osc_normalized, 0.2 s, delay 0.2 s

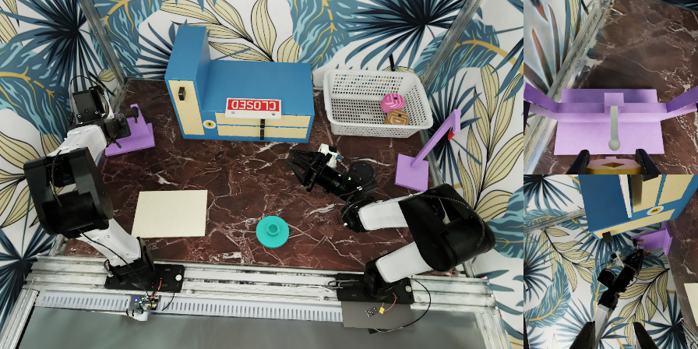R 285 -69 188, 53 85 5, -19 18 -97, 26. L 410 457 127, 68 21 -70, 34 -94 4, 32. Camera -173 6 848, 52 0 -86, 4 -100 2

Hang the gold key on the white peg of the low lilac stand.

[0.000, 0.000, 0.000, 0.000, 0.000, 0.000, 0.42, 0.009, 0.010, -0.012, 0.000, 0.000, 0.000, 0.99]
